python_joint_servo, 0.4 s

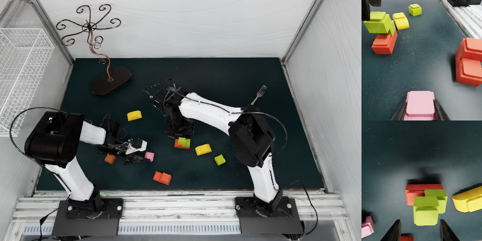R joints 49 119 96 -68 0 57, 260 -8 83, 0 -1 -100, -14 -99 1, 44. L joints -7 105 32 -15 63 88, 200 128 21, -11 -89 -44, -99 12 1, 31. Camera -115 -15 861, 50 1 -87, -1 -100 -1
right.servo_j([0.852, 2.079, 1.683, -1.193, 0.007, 0.994])
right.gripper.move(0.044)
left.servo_j([-0.128, 1.840, 0.561, -0.263, 1.108, 1.533])
left.gripper.move(0.031)

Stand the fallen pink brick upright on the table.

right.servo_j([0.773, 1.801, 1.546, -1.334, 0.011, 0.600])
right.gripper.move(0.076)
left.servo_j([-0.128, 1.838, 0.561, -0.263, 1.108, 1.533])
left.gripper.move(0.000)
